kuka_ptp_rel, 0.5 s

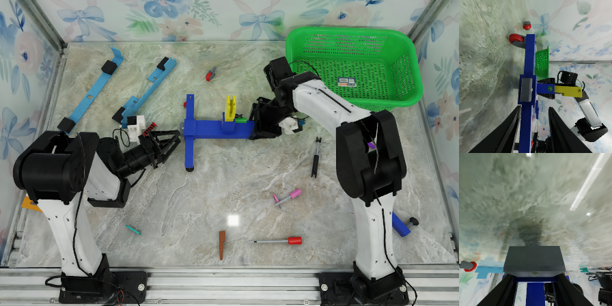R joints 22 131 100 -47 -27 113, 416 -56 33, -1 48 -87, -100 -3 0, 46. L joints -2 125 29 86 52 -77, 374 157 64, 58 -81 -11, 0 -13 99, 43. Camera -2 0 844, 39 1 -92, 0 -100 -1

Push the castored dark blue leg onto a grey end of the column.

R: PTP_REL {A1 -0.12, A2 0.13, A3 0.41, A4 -0.33, A5 -0.04, A6 -0.13}
R: GRIP(0.4)
L: GRIP(43.4)
